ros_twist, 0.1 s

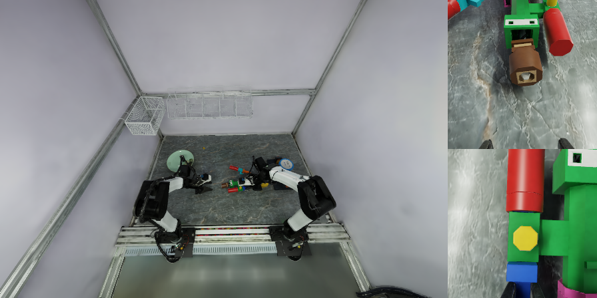R 245 -102 49, -5 52 -85, 99 14 3, 12. L 259 130 51, 8 -86 -51, -99 -10 2, 43. Camera -108 38 889, 62 0 -78, -2 -100 -1

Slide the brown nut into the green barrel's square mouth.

right_twist: {linear: {x: 0.000, y: 0.000, z: 0.000}, angular: {x: 0.00, y: 0.00, z: 0.00}}
right_gripper: {position: 0.000}
left_twist: {linear: {x: 0.030, y: -0.049, z: -0.020}, angular: {x: 0.10, y: -0.01, z: 0.15}}
left_gripper: {position: 0.020}
